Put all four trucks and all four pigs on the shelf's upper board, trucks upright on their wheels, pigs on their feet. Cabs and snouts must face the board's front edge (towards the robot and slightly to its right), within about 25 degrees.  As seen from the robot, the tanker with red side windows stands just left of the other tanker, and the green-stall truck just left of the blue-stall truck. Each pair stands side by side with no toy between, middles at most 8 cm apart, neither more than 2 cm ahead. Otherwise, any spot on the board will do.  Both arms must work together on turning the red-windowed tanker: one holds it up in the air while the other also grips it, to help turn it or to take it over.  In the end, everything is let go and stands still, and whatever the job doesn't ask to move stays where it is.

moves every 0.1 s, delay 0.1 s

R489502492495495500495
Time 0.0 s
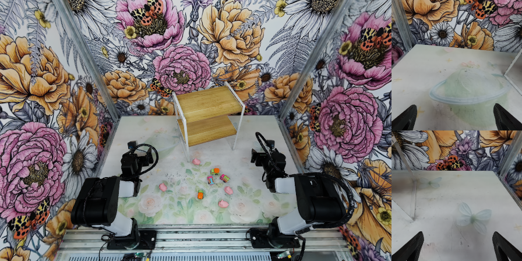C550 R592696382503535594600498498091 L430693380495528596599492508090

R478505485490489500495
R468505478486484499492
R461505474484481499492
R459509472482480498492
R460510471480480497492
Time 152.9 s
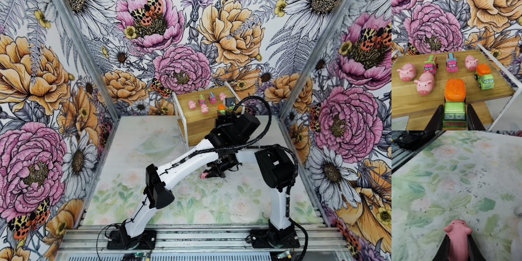C550 R515712352417549473468498595021 L529628383484522596599501516025

R502501497
R501501498
R501501499
hold
hold
hold
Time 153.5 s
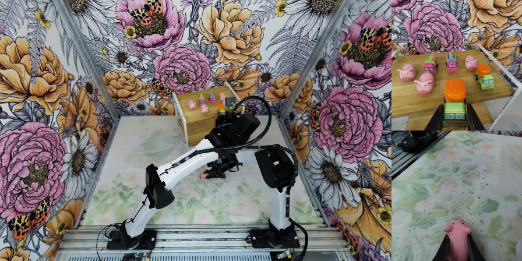C550 R515712351417548472468500595021 L529628383484522596599500516025

hold
hold
hold
hold
R501505501 L498503515
R501510501 L496506530500498500500
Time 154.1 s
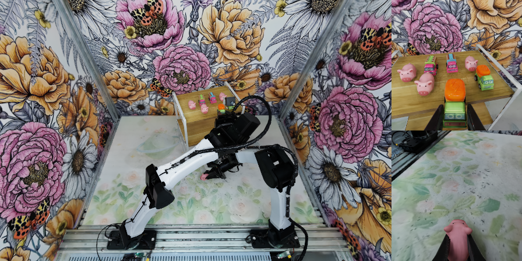C550 R515712350417548472468501595021 L530627383485521596599499516025

R501510501 L497506531
R500512502 L495513531
R500512502 L495517526499500503500
R500511502 L498515519499501503500
R500510502 L499516515499501503500
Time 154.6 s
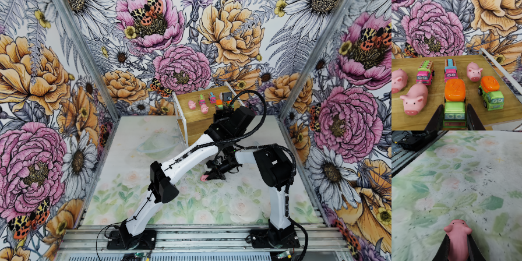C550 R515716350417548472468502595021 L528631394482521596598497519025

R499507502 L499512510
R499505502 L500513508499501503500
R500504502 L499510506499501503500
R500505501 L497508505
R500504501501500500532 L496505504
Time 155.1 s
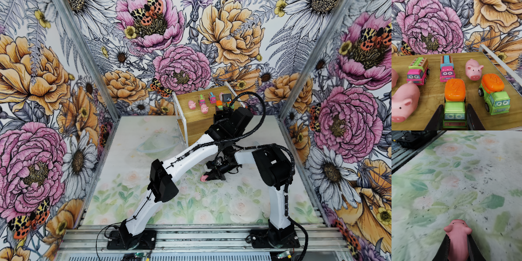C550 R515716350417548472468501595021 L529635397483521596598497518025

R500503501501499500532 L495503503
R500502501501500500519 L494502502
L494501502
R504497503 L494502501498500503500
R509494504 L493502501498500503500
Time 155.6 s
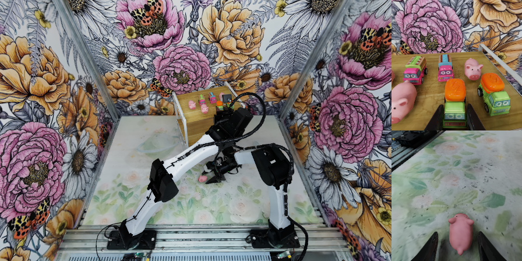C550 R515717350417548472468501595052 L530635397483520596598497518025

R518489506 L494501501498500503519
R525483510 L494501501498500503519
R532476513 L495500500499500502511
R536471511 L497499498
R531473505 L498498498
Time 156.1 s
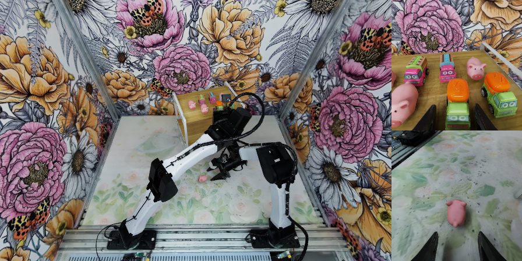C550 R525714356417549474470499595052 L528636397482521596598500518043

R530473501499497500500 L501495493
R529473498498497500500 L502491487
R521478497498497500500 L504485475499501499500
R513486495 L506478464499502499500
R505493491498497499500 L506478461498509497500
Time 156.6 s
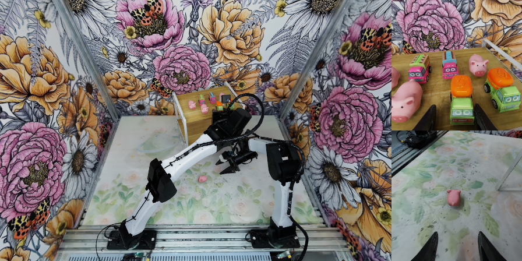C550 R535707359416548475470498595052 L528636394483524596599504517043

R502495492498498499500 L504479462497514496500
R502495495 L498488468496519495505
R502496495 L500494475496521493505
R501496496 L505509479496524494500
R501496499 L508516482497525494500
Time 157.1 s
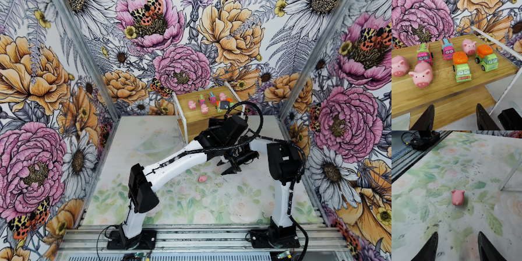C550 R535706357416547472469500595052 L526636380503534594600505495048

R501497500 L507523483497526494500
R500497501 L507522483498527494500
R500498501 L511506489501520492500
R500498501 L511503489503520491500
R500498501 L510506488504520491500
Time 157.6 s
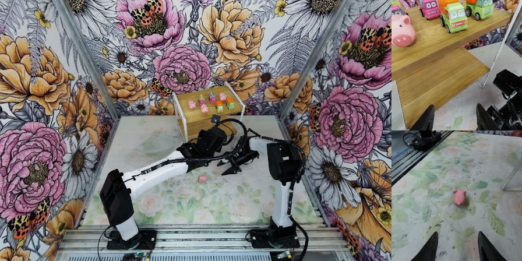C550 R535706357417548472468501595052 L523651374526543586595504469048

R500497501 L505510487503518493500
R500497501 L504510488503519493500
R500498501 L505509488504520492500
L504510487505519493500
L503512486505520493500
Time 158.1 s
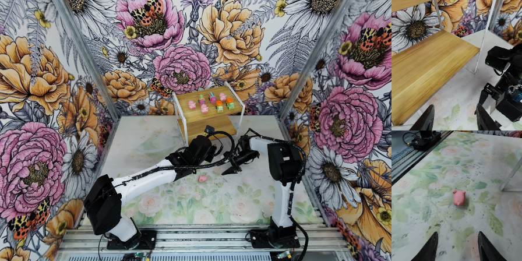C550 R535705357417548472468500595052 L517666367543549576586503450048

L505512486506520493500
L503513486506520493500
L502513486506520492500
L503512486507521492500
L502512485507521492500
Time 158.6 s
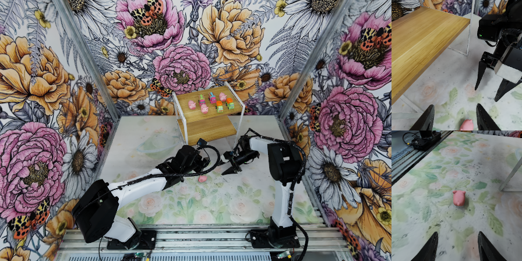C550 R535705357417548472468500595052 L511682361557552564575500434048

L503511485508521492500
L503511484508521492500
L502512485509521491500
L503513485509521491500
L504514486509521492500
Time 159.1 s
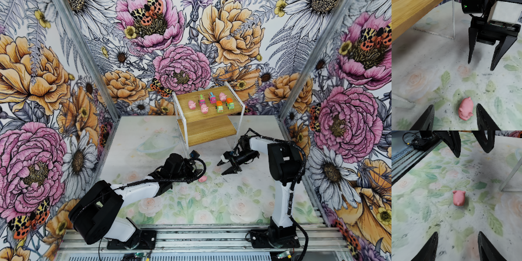C550 R535705357417548472468500595052 L505695354570551550560497420048

L507513488508519493500
L507509490508517493500
L509500494508513493500
L511498496508512494500
L511499498507511494500
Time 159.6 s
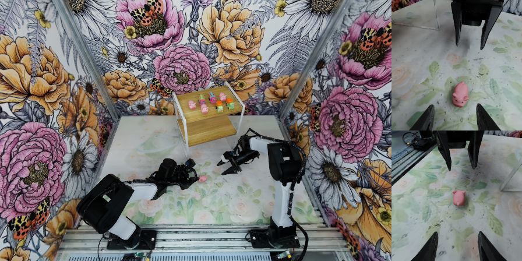C550 R535705357417548472468500595052 L504703350578548540547497412048

L510503498506511495500
L508505498505509496500
L509503497505509496500
L509501498505508496500
L508502498505508496500
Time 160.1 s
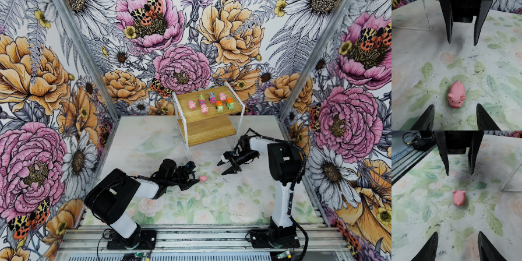C550 R535705357417548472468500595052 L505707349581547534540498408048

L507503499504508496500
L507501499504506496500
L507498499504505496500
L507495500504504496500
L507496500504504497500
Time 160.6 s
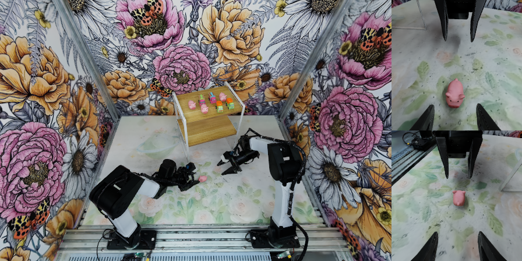C550 R535705357417548472468500595052 L505708348583546531536498407048

L506497500503503497500
L506497500503503497500
L505497500503503497500
L504496500502502498500
L503496500
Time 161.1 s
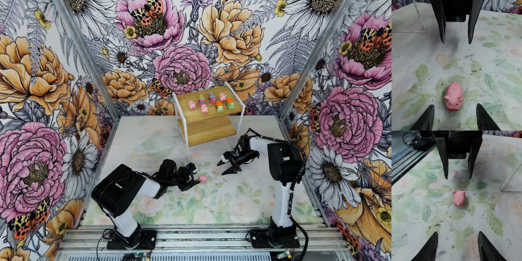C550 R535705357417548472468500595052 L506708348585544530534499406048

L502498500
hold
hold
hold
hold
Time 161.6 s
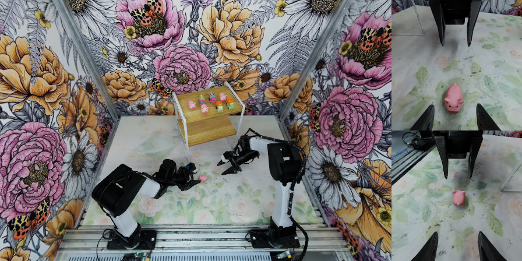C550 R535705357417548472468500595052 L507708348585543530533500406048

L504510505500503500500
L508520509500506500500
L516523510501506500500
L521516510502505499500
L520505508504503498500
L518500507504502497500
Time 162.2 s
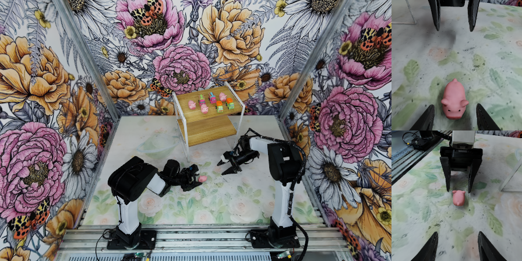C550 R535705357417548472468500595052 L511717350586545524528497404048

L512500506503500498500
L508501506
L505500506502499499495
L504499506501498499495
L503498507501498500492
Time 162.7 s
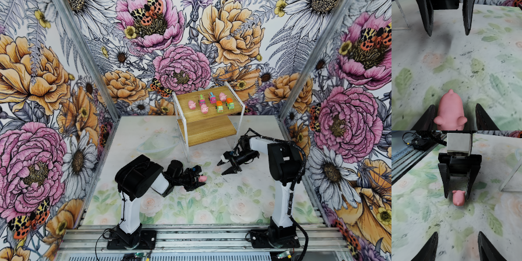C550 R535705357417548472468500595052 L514718350587543523525500403044

L502498506500498500492
L502499506500498500492
L502500505500498500492
L501500504500498500492
L500501503500498500492
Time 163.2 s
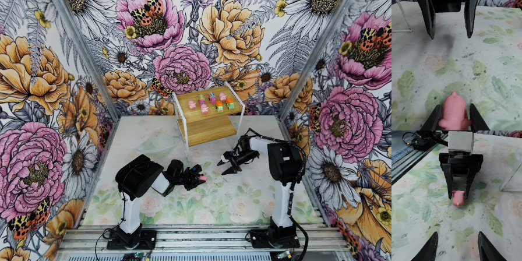C550 R535705357417548472468500595052 L514718351587543524526500403030

L500501502500499500492
L500501501500499500492
L500501500500500500492
L500501500500500501492
L500501499500500501495
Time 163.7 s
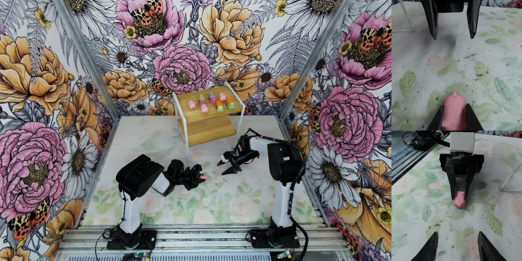C550 R535705357417548472468500595052 L515718352587542525527500404022

L500501499499500501495
L499501499499500500506
hold
hold
hold
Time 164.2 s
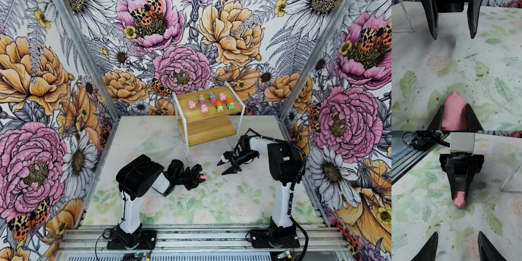C550 R535705357417548472468500595052 L515718352587542525527500404022

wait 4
L500494499
L500487498
L497474498499493502500
L494462499499486503500
L490449500500479503500
L486447500498475504500
L482449502495471505500
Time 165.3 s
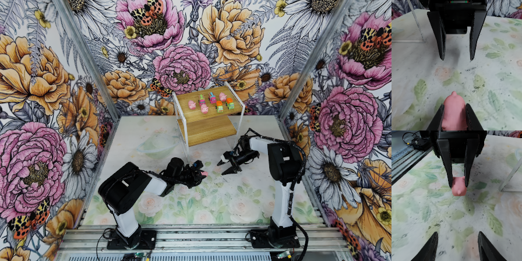C550 R535705357417548472468500595052 L514700351583542537540502408022

L480451504493469506500
L482450508492469507500
L484444512493468506500
L484443514494468505500
L482445513494467505500
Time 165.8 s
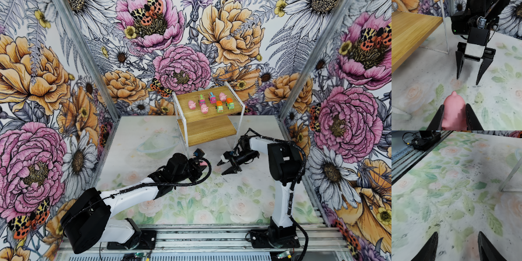C550 R535705357417548472468500595052 L513675352566546559567499425022

L480448515494467505500
L479447516495467504500
L479450518496467504500
L481456519496467504500
L481464520497468505500
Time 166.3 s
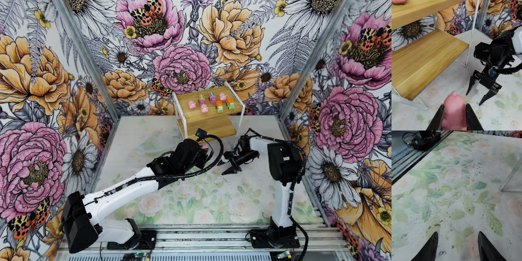C550 R535705357417548472468500595052 L512651358543549576588496452022

L479465521498468504500
L477467522499468504500
L477467522501468503500
L477472522502468504500
L477476522503469504500
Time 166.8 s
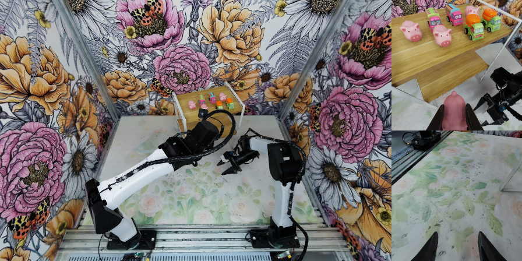C550 R535705357417548472468500595052 L511637366518551584598496482022

L476481521504470505500
L475484518504471505500
L474488514505474505500
L475489510505477506500
L475492506504481507500
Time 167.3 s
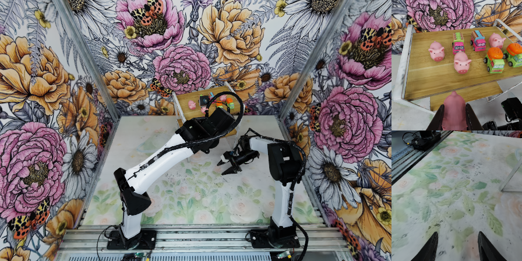C550 R535705357417548472468500595052 L510630375492548588599495512022

L478492505504483506500
L479495502503488506500
L481497500502491507500
L482498499502493507500
L485496500502494506500
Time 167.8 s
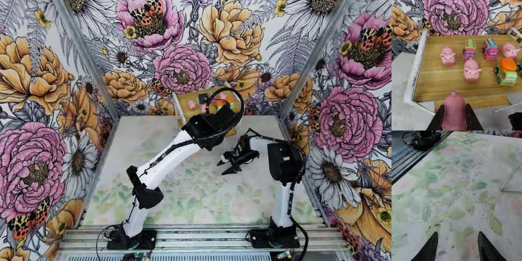C550 R535705357417548472468500595052 L507629376481546587597496523022

L487496500502495505500
L488496501502496505500
L490497501502497504500
L492498501501497503500
L494499500
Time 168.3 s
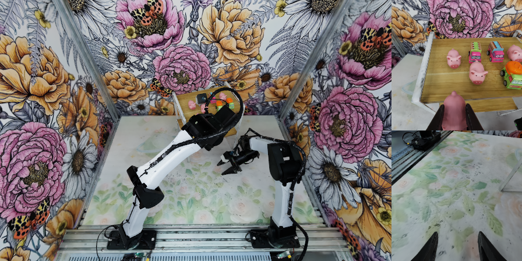C550 R535705357417548472468500595052 L505628377476543587596499527022

L497499499
hold
hold
L502501501
L502502501
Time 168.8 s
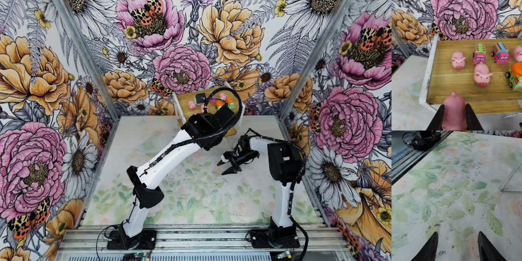C550 R535705357417548472468500595052 L504627376474543587596501528022

L502501501
hold
hold
hold
hold
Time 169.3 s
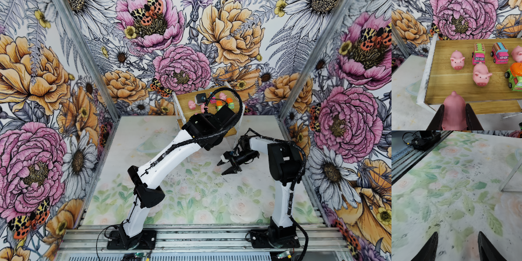C550 R535705357417548472468500595052 L504628377474543587596501528022

hold
L496501514
L491502528
L493502526
L497508526
L504515523499505501500
L507518519499506501500
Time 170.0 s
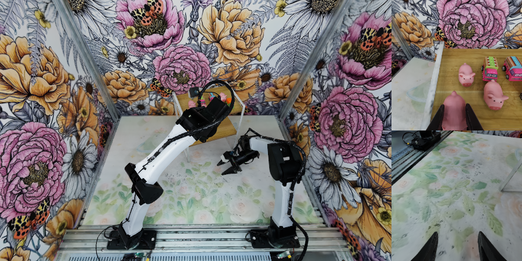C550 R535705357417548472468500595052 L499629386471542586595501532022

L505511515500505499500
L502495508503504495500
L502495503502504496500
L501496500501504497500
L501497499500504497500
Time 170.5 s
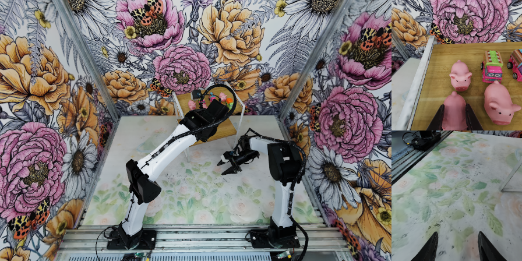C550 R535705357417548472468500595052 L499634391471542586595502531022

L501498499500504497500
L501499499499504498500
L501499498499504498500
L501499498499503498500
L501499497499503499500
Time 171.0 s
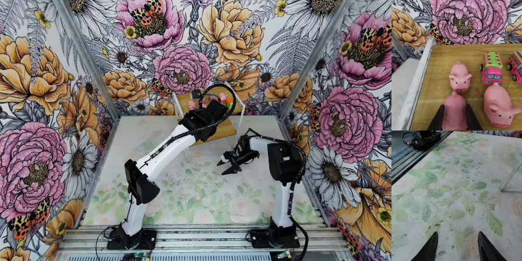C550 R535705357417548472468500595052 L499634391472541587595501531022

L501499497499503499500
L501499497499503499500
L501499497499503499500
L501499497499503499522
L501499498499502499522
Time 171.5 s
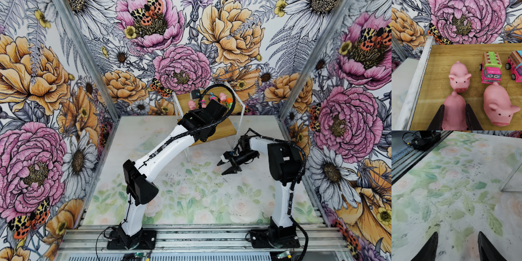C550 R535705357417548472468500595052 L499635391474543587596500528030

L501498499500501500513
L499495500
L500492494
L502489489
L505482476
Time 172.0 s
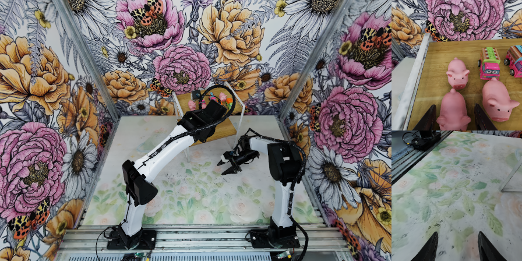C550 R535705357417548472468500595052 L500636390475544586596502527043

L507474466
L505477470502498499500
L503482468502496500500
L502491468500495502500
L502495471500495503500
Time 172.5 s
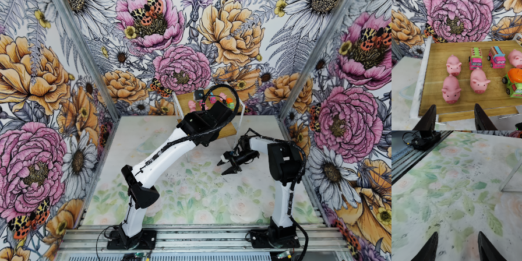C550 R535705357417548472468500595052 L503625378479543588597496525043

L504501475499496504500
L502508480498496506500
L501511483499495506500
L500511484499496506500
L501510486500496506500
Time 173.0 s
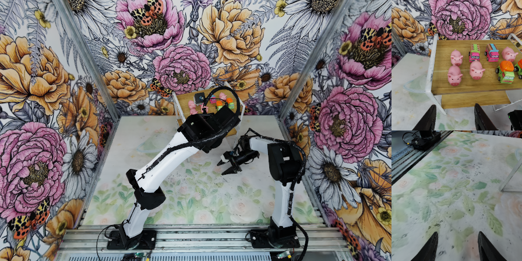C550 R535705357417548472468500595052 L504623369479545587597496525043

L501507488501497505500
L501506490502496504500
L501505491502497504500
L501505491502497504500
L501504491502497504500
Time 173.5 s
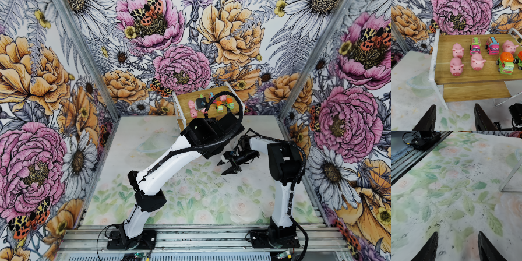C550 R535705357417548472468500595052 L505624365478545587597497526043

L500503494502497504500
L499503497502497504500
L499503500502497504500
L500504500502497504500
L501503501502497504500
